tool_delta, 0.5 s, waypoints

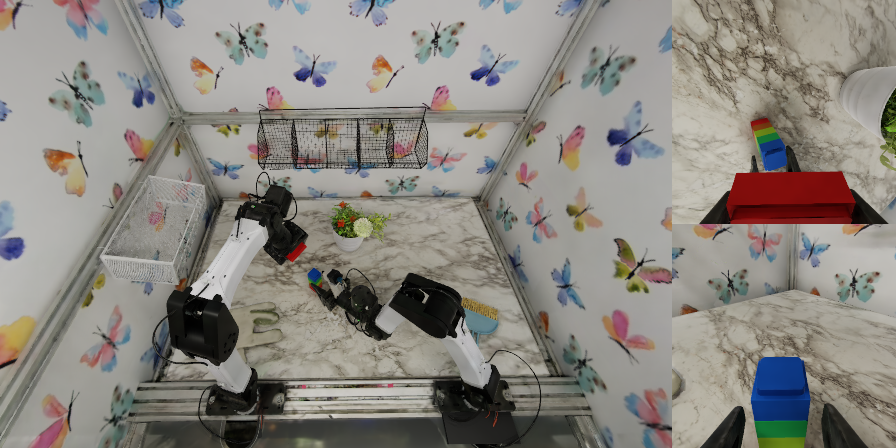R -54 823 433, -76 9 64, 64 -1 77, 53. L -125 689 465, 21 94 27, 66 -34 67, 63. Camera 897, 0 78 63, 100 0 0

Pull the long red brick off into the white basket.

R497499501501502500501 L578445335489535563459
